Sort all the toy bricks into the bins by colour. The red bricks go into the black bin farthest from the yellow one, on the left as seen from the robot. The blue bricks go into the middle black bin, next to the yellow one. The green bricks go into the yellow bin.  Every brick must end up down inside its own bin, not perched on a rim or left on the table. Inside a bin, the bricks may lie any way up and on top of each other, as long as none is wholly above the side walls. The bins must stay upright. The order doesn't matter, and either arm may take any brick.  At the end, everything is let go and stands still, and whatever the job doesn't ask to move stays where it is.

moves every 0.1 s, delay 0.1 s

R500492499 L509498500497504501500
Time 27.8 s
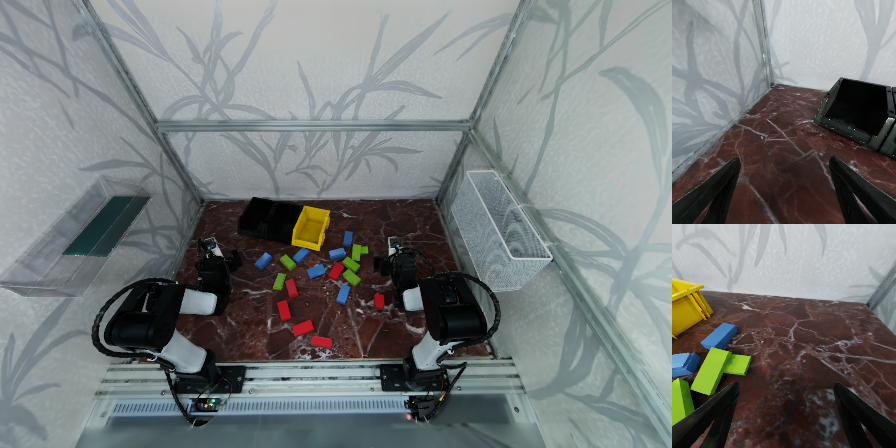C550 R556703383492537593599494512091 L398697379460527588592506539091

R500485499499500500500 L518496499494509503500
R499481495495500500500 L535497498488517505465
R499478494492499500500 L549496498484524507465
R499482492489499500500 L558501497480529509481
R498489489485499500500 L560507495478530510500
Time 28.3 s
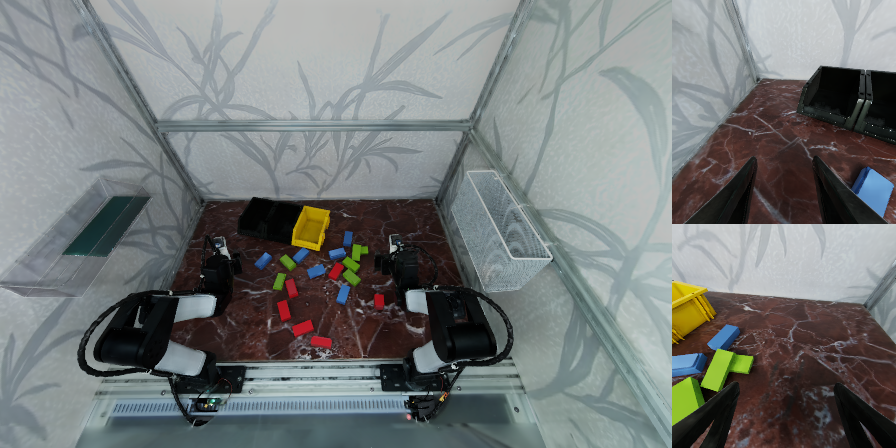C550 R556699381492539592599494512091 L406697377470533589595512528057

R498497485481499499500 L560512491476531511500
R498499483480499500500 L559513488475532511500
R497498481479499500500 L560521486472534512500
R496498480478499500500 L561528485469535512500
R496498479477499500500 L564527483469537512500
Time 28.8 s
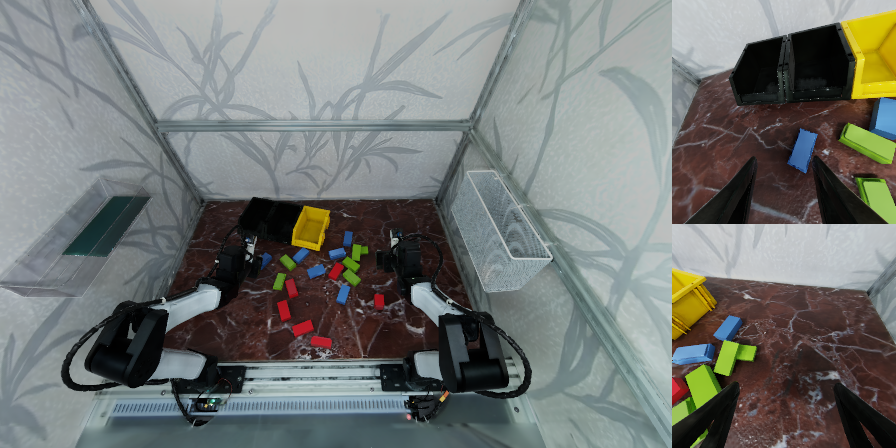C550 R556694377492556582599495513091 L431700375502558581595525479057

R496498478476499500500 L565526480469538512500
R497506475472499500500 L568518478471539510500
R497514474469499500500 L570512479472540508500
R496513472468499500500 L571510480474538507500
R496509470468499499500 L570510480476536506500
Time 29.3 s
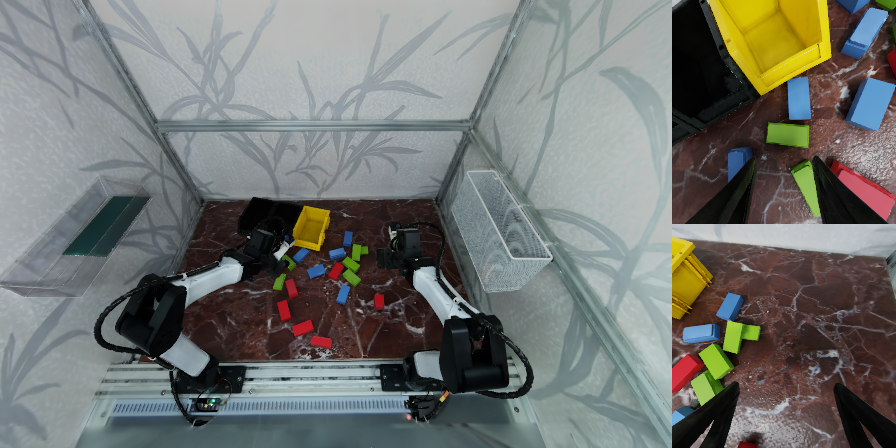C550 R556693373493577563599497515091 L458705372525582551570521432057

R496497470472499500500 L567508480480531505500
R495489472475499500500 L565506483483528503500
R498492479482501500500 L549500490490519501500
R500497484487501500500 L534496497496512500500
R501502487491501500500 L515496497498506500500
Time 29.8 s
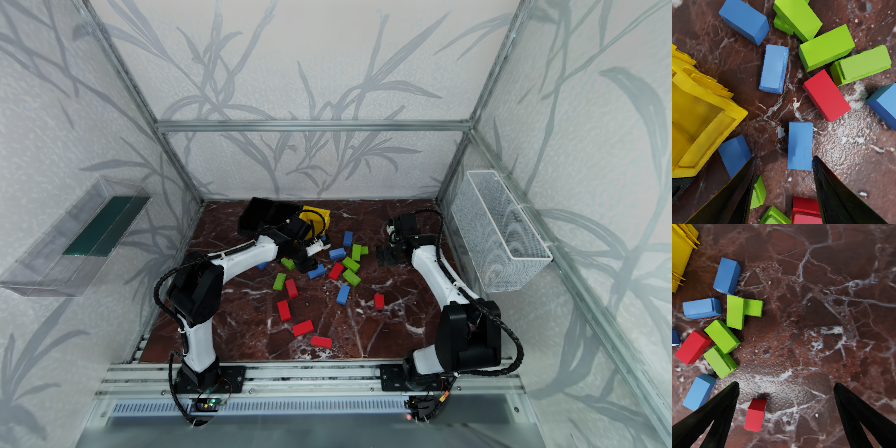C550 R555690368494590543599499516091 L483706371535590526543509410057

R501501491494501500500 L507498498498504500500
R500498496497501500500 L504500498498503500500
R500496498 L504502497498503500500
R500496499 L504501498
R500496500 L504500498
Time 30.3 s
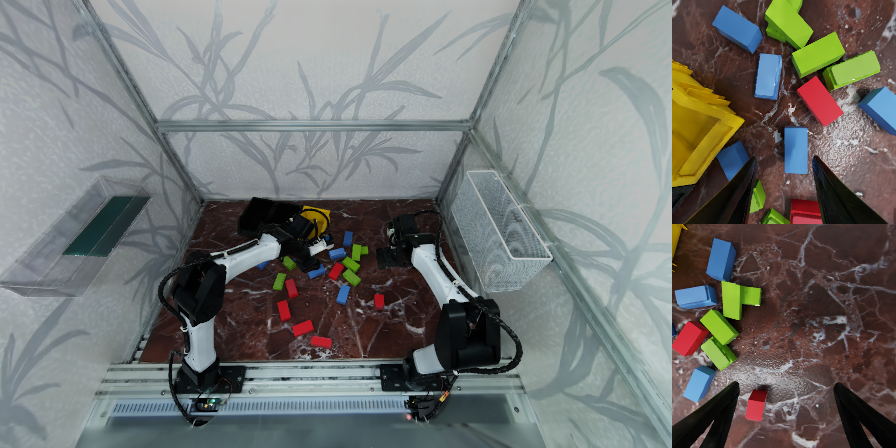C550 R556692364494593537599500515091 L486705371535590524539509408057

R500496500 L504500498
L503500499
L502500499
hold
hold
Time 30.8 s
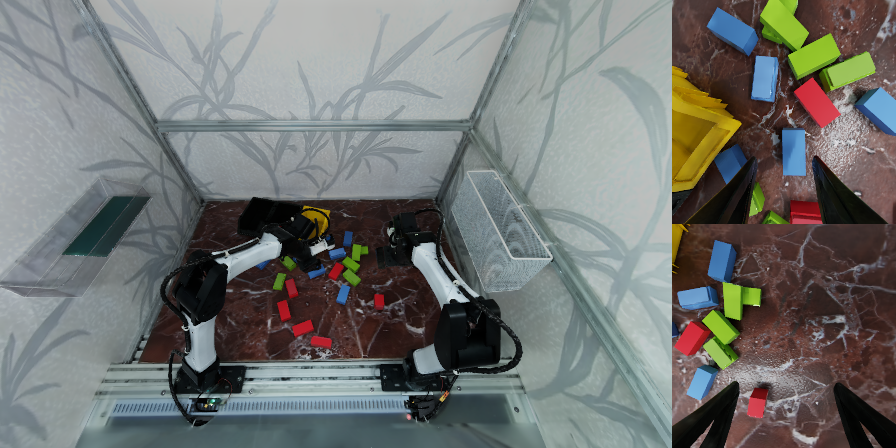C550 R556691364494593536599500514091 L487705370536591522537508408057

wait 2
L499510499498499501500
L499519499496499503500
L497533496493499505500
L496542495491499506500
L495535494492499505500
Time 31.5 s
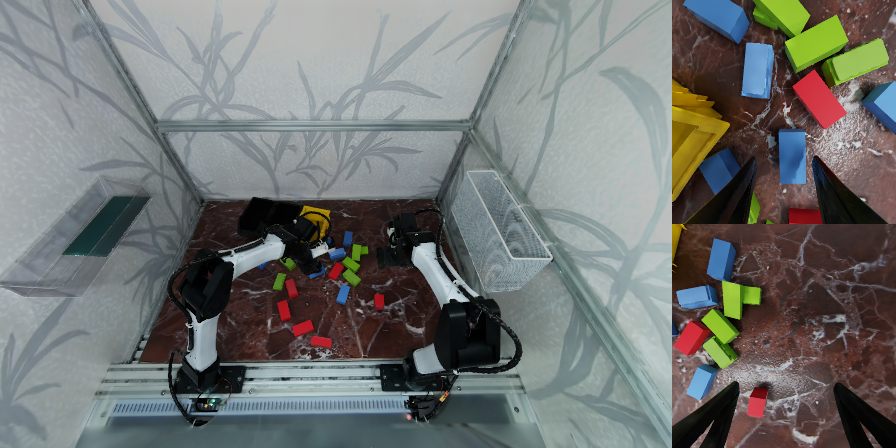C550 R556691364495593536599500514091 L486712369533593518537504407057

L495526495494499503500
L497514497497499502460
L497509498498499501460
L497507499498499501472
L497507499498499501480
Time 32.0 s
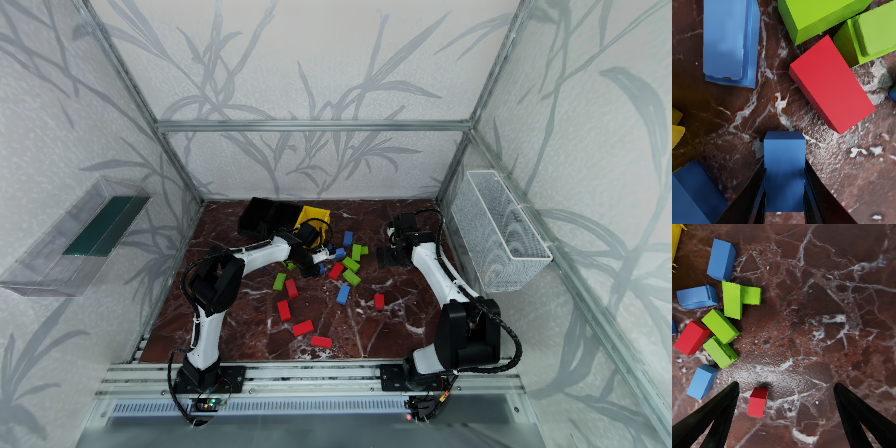C550 R556691364495593536599500514091 L485719368530595512537500407031

L498488500500500500480
L498469501502502499480
L487451509509504497490
L476437518516507494490
L462426536528510492490
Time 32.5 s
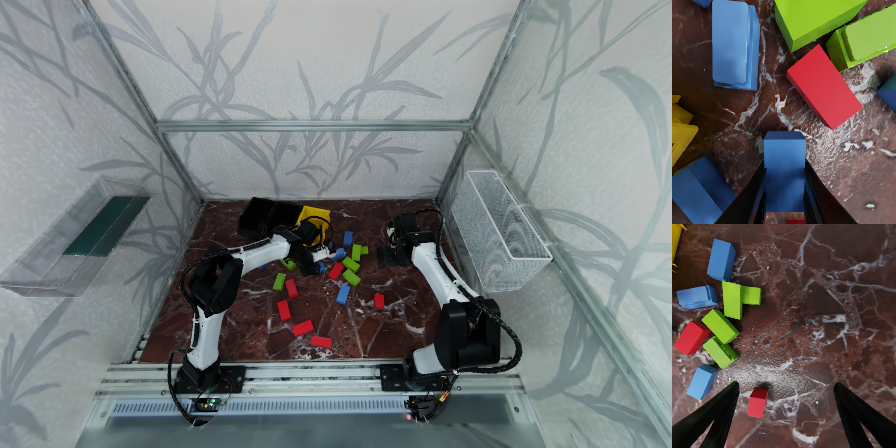C550 R556691364495593536599500514091 L485715369530594513533502406031

L450424553537511492490
L445434565543512496490
L447442569546514501490
L454461575545516506490
L458474581544516510490
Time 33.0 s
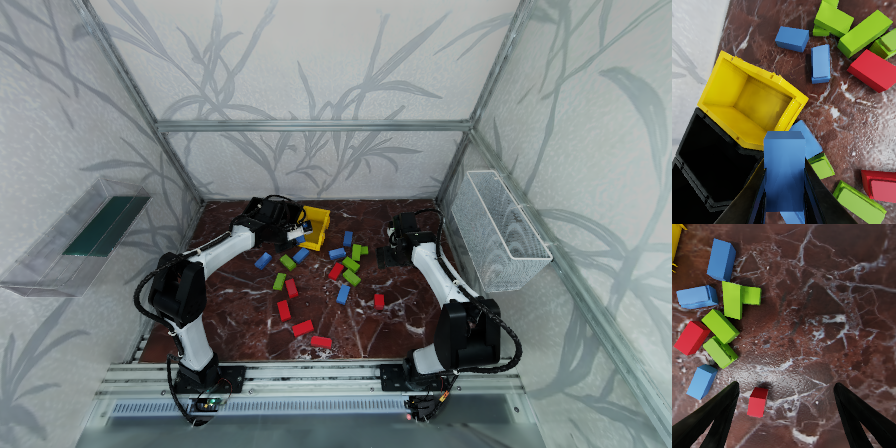C550 R556691364495593536599500514091 L468694387539582542525534409031

L466481587541514512490
L472490592537511513490
L484494588530508510490
L492493582525506507490
L500489557517504503490
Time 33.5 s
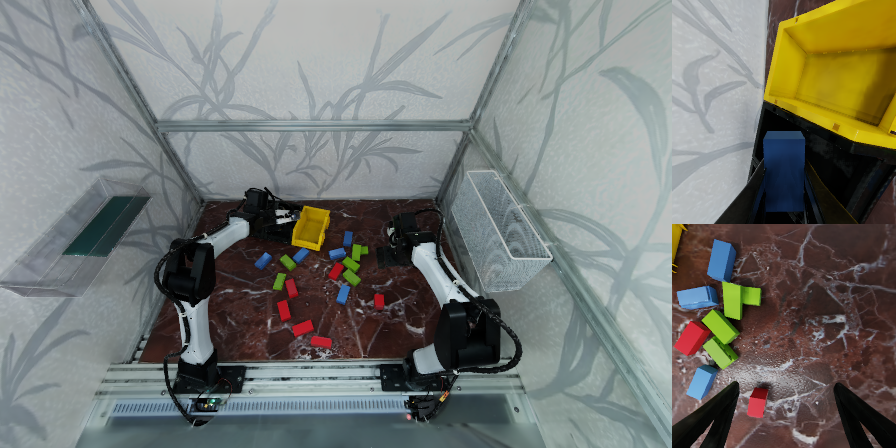C550 R556691364494593536599500514091 L454694422537565567504571429031

L504488535510502501490
L501487515506501500490
L500487509504500499490
L497493505
L497496503
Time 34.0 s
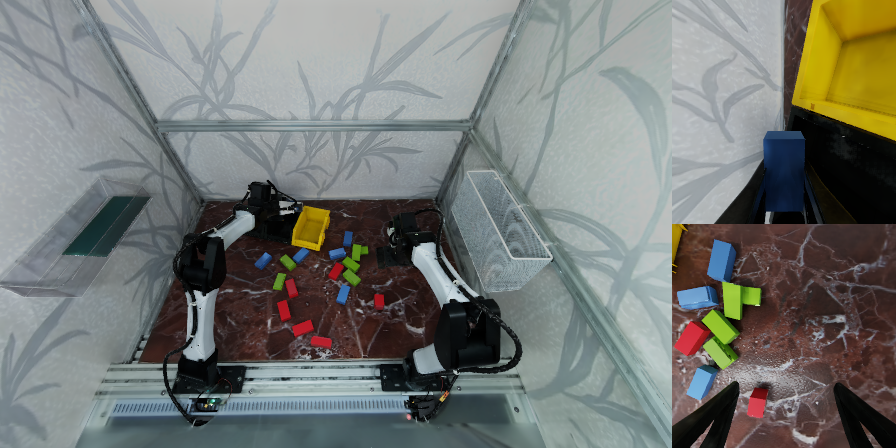C550 R556691364494593536599500514091 L455693434538559572500577437031

L497498503
L497498503
L498498503
L498498503
L498498503
L498498503
L498497502
L498497502
L498497502
L498498502
L499498501
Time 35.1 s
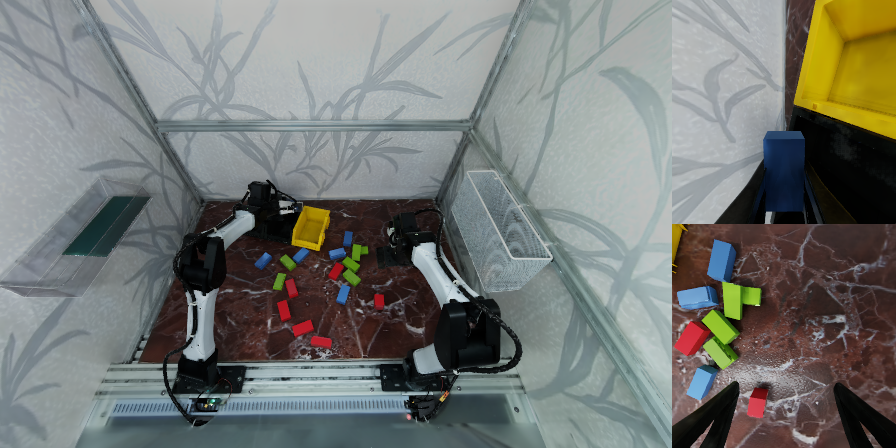C550 R556691364494593536599500514091 L455692434538558572500578437031

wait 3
L500508500499500501490
L500517501498500501490
L499533501495500501490
L497546500492500502490
L496553497490500502490
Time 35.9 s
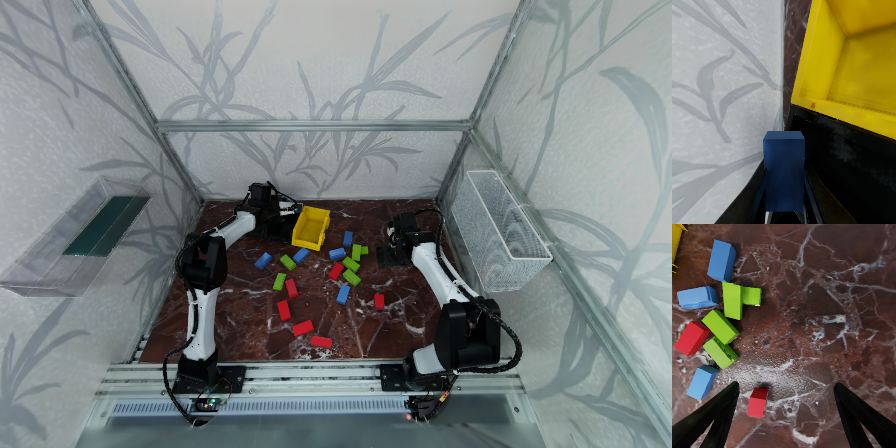C550 R556691364494593536599500514091 L455697435538559571501577436031

L496552495490500502490
L497538495493500502490
L498526495495500501490
L499515496497500501514
L500509497498500501513
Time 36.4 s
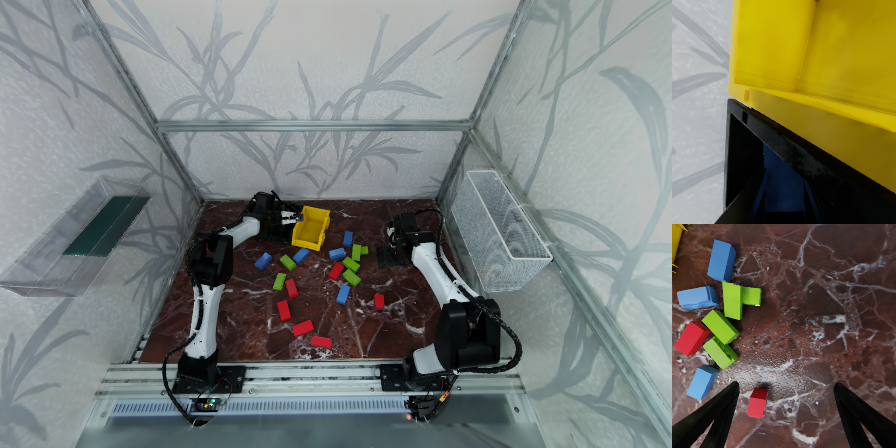C550 R556691364494593536599500514091 L454712434537566566499571429031

L500507497498500501511
L500507497
L501483500503500500500
L501460502507500499500
R499501499 L501439501510500498500
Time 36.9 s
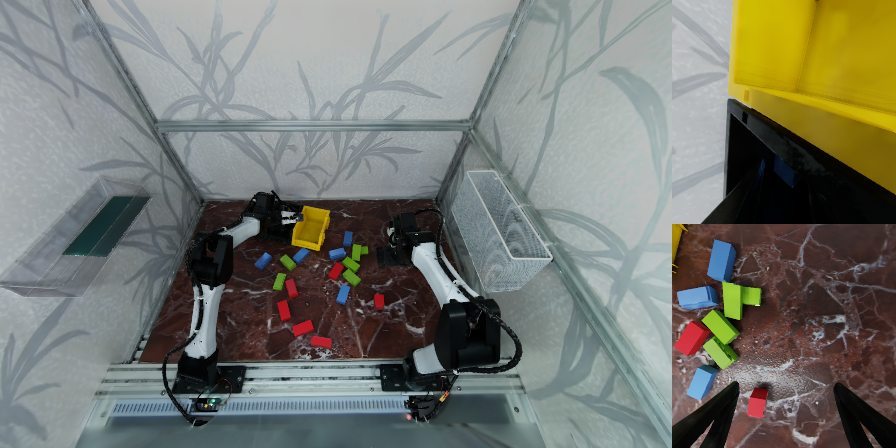C550 R556691364494593536599500514091 L454712434537566566499571429043

R498501499 L500419500512500497500
R498501499 L502409495508496495514
R498501499 L503412489503493494514
R499501499 L515444465489485487508
L526480441476478482500
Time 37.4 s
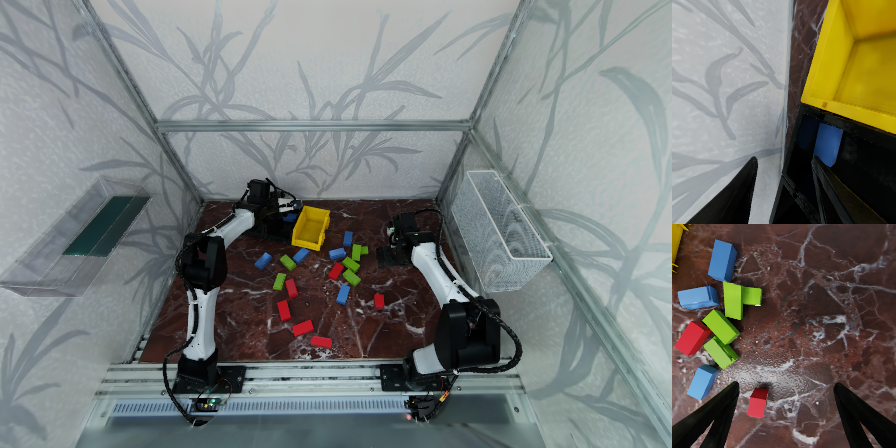C550 R555691364494593536599500515091 L454689436537557573507577436056

L540508420465472477500
R499501499 L548521409460468475500
R499502499 L545523409461463476500
R500502499 L538520411463458478500
R500502499 L533516415466456481500
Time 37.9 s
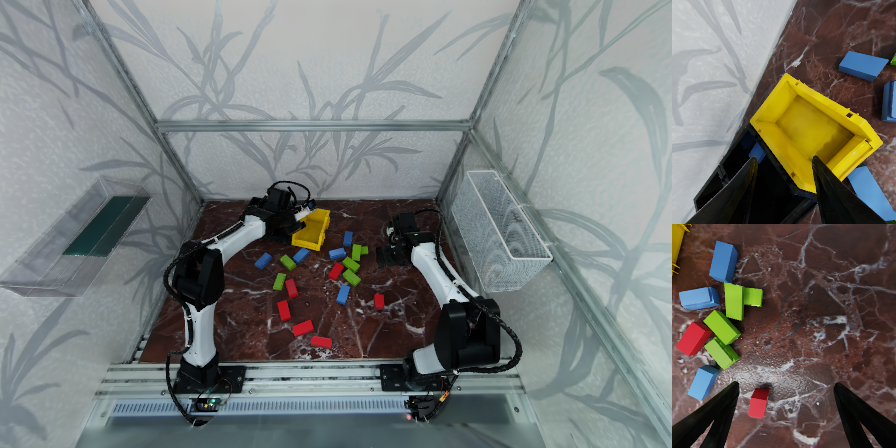C550 R555691365494593536599500515091 L474690408535573559546541422056

R501502498 L531514417469455484500
R501502498 L530514418472456488500
R501502498 L529515418475457491500
R501502498 L530521419478462495500
L530527421481466499500
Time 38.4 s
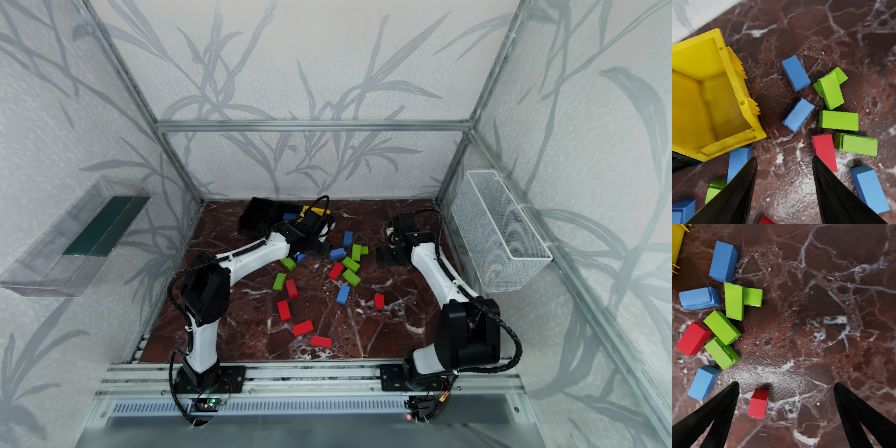C550 R555691365494593536599501515091 L494696380529584546580505440056

L531526424486474502500
L532527428490480504500
L524523446494489505500
L514516462498495504500
L500508482500497505500
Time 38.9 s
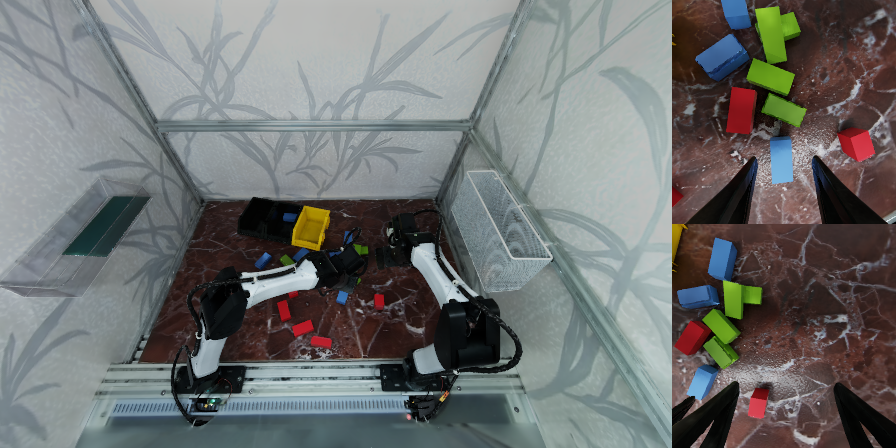C550 R555691364494593536599501515091 L516704347524590535591491461056

L491504497502496505500
L489504500502497506500
L489504500502498506500
L489504499502499506500
L489504499502499506500
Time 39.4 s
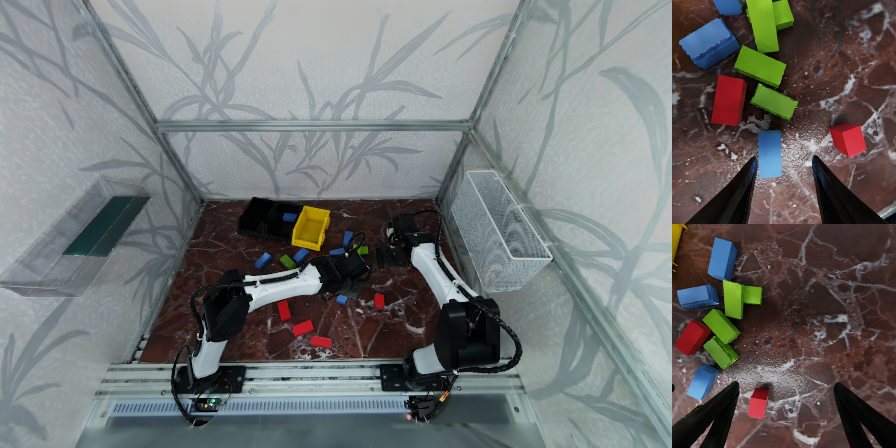C550 R555691364494593536599501515091 L518704345524590535592490463056

L489504499501500506500
L490504498501500505500
L492504498500500504500
L495503497
L496503498
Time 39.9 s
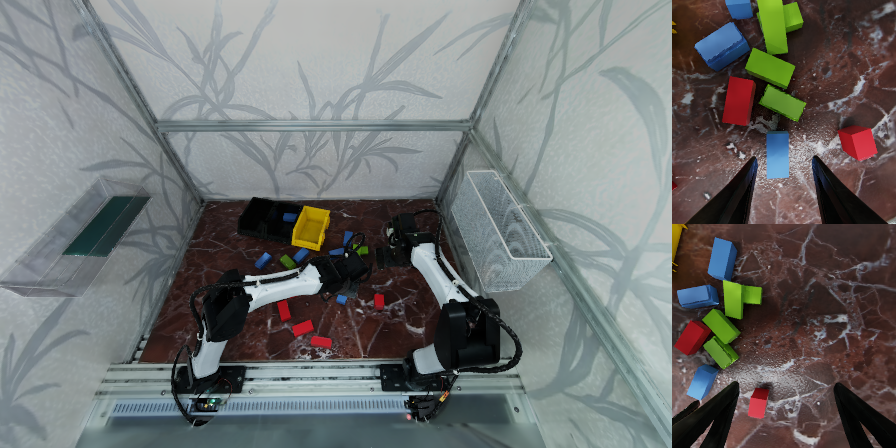C550 R555691364494593536599501515091 L516705346520590538593494465056

L498502498
L499501498
hold
hold
L502499500
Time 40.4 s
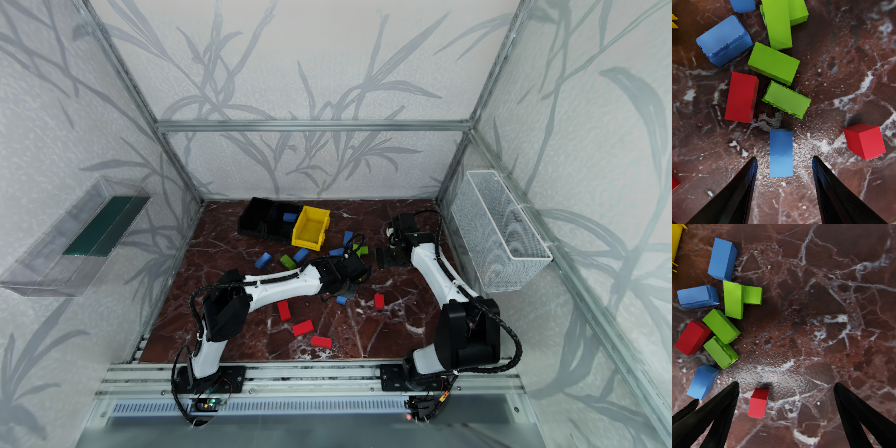C550 R555691364494593536599501515091 L514706345518591537593496465056

L502498500
L502498500
L502499500
L502499500
L502499500
L501499500
L501499500
L502499500
L501499500
L501508499499500501500
L500517499498500503500
L497532498496500506500
L495545496494500509500
L494544496494500509500
L495536496495500507500
L496526497496500505500
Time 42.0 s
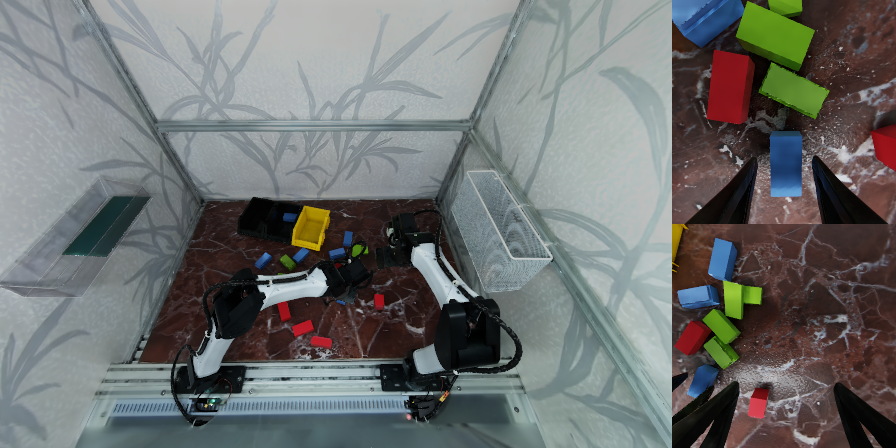C550 R555691364494593536599501515091 L513716344511594533593501464056

L496523497497500505500
L496522498497500504460
L496520498497500504460
L498514499498500503471
L496514499498500503480
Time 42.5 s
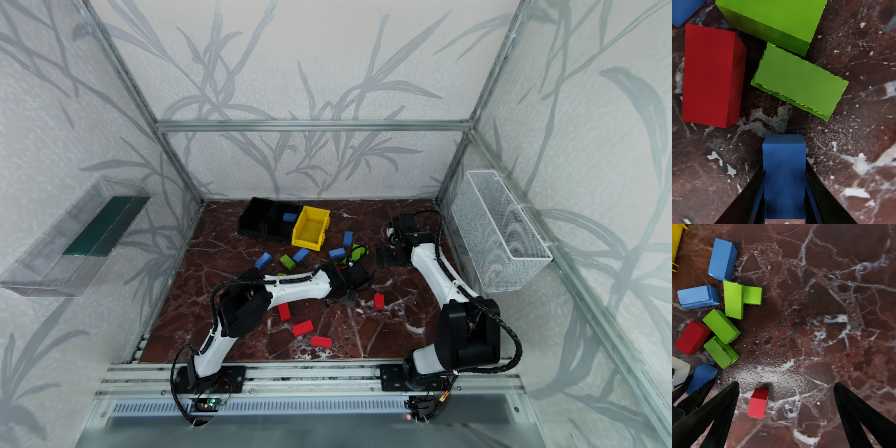C550 R555691364494593536599501515091 L512720344509595531593503464031

R492504501500495500500 L497489500499499500480
R484509501499490500500 L499465501500498497480
R470516500499479498463 L484454509500489493490
R457522500499471497463 L472443517500481489490
R442530498498462496480 L458438534502470482490
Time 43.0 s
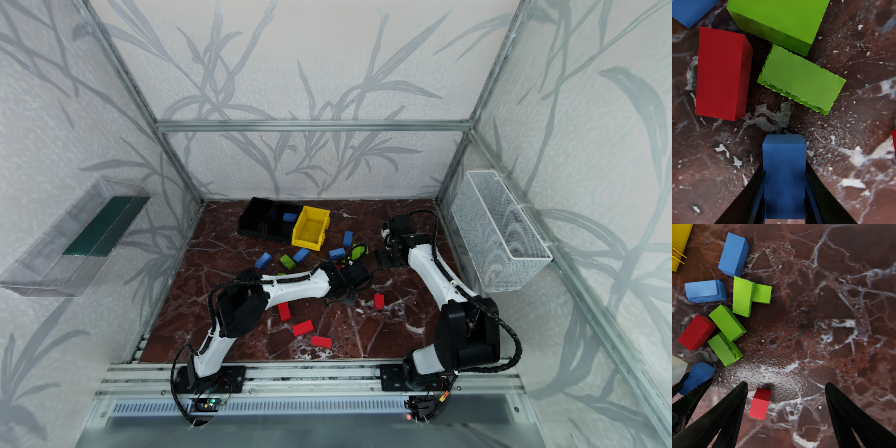C550 R550693364492593536597499525064 L511716344509595531594502466031

R433536497497457496500 L445443548502461478490
R436532498498461497500 L439455556502455476490
R442526499500467498500 L441461559503453474490
R462515500500479499500 L445465559504454473490
R477508500500487499500 L445465559504454472490
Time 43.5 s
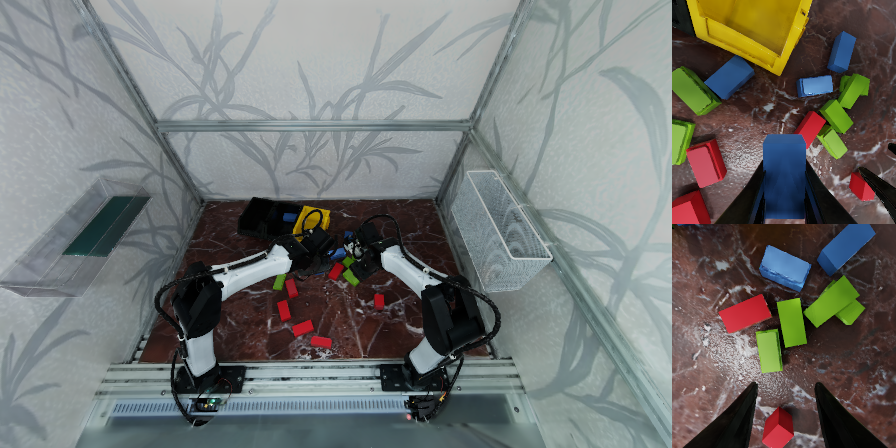C550 R527703361481595526575496566054 L490697364514590541596478515031

R489503502499494499500 L447463565506455471490
R494502504499497500500 L448461570508455470490
R496502505 L450474573507458473490
R497502504 L453485577506460475490
R496502504 L457496581505465478490
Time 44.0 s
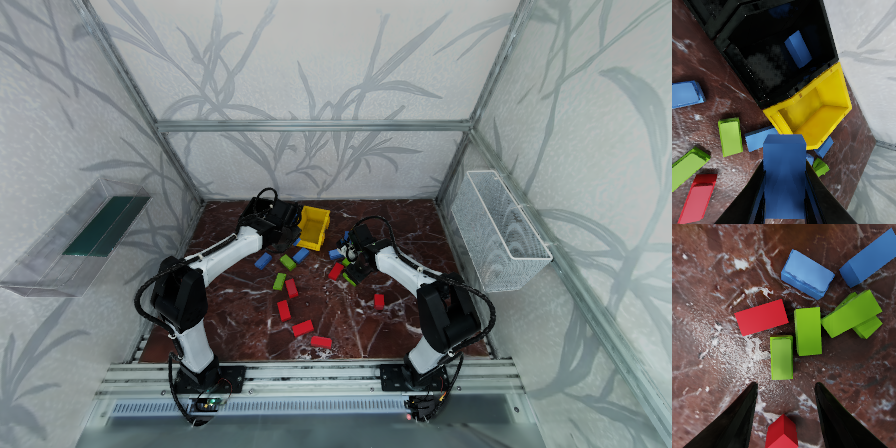C550 R524704361480595525570496571054 L466687391511583555562451561031

R496502504 L458507580503469481490
R497502503 L468512573502477486490
R498501501 L478511567501483489490
L494504549503490493490
L503500531502495495490
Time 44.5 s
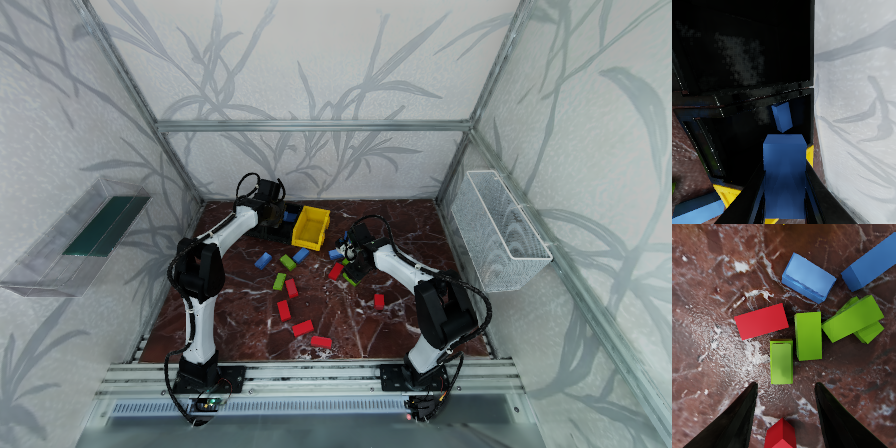C550 R523705362480595525569496572054 L452690422505578562529440574031

L504501512500498498490
L501499506
L500502503
L499504502
L499504502
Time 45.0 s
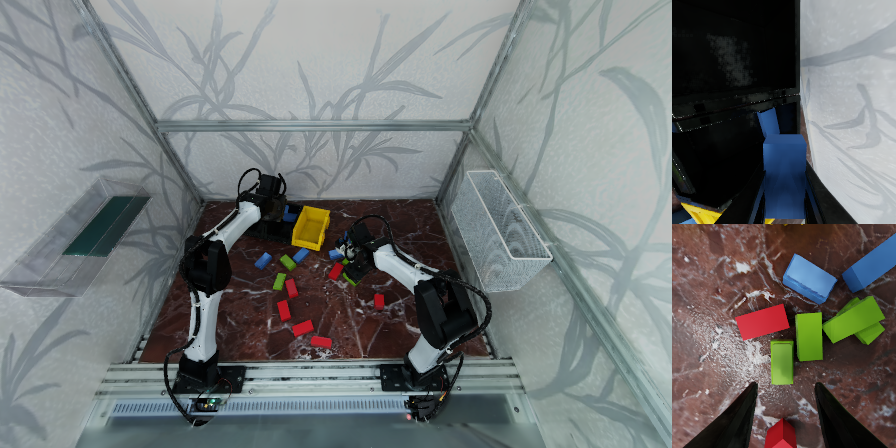C550 R523705362480595524569496572054 L452689427505577563526438574031

L499504503
L500503502
L500503501
hold
hold
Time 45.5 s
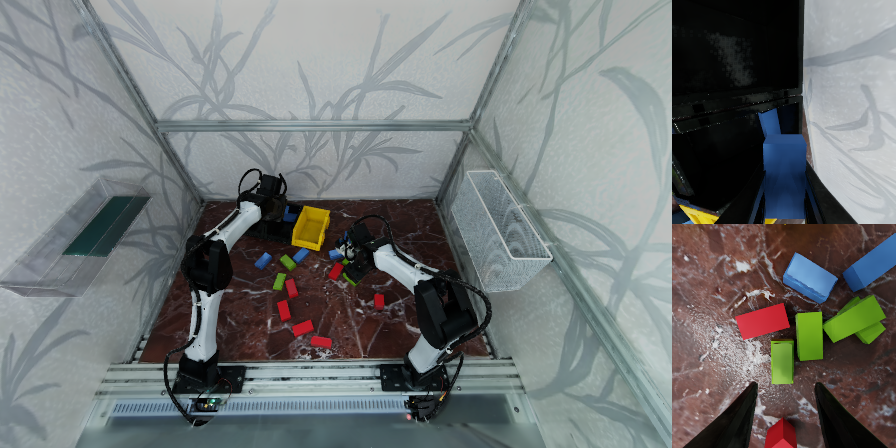C550 R523705362480595524569497572054 L453690427505578563526438574031

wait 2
R501505499499500499500 L500509501499500500490
R501511499497500498500 L501519501497500500490
R502520497494500497500 L500536500494500501490
R503527495492500496500 L501548499492500502490
R504529493492500495500 L500553498491501502490
R504528492492500495500 L499554496490500502490
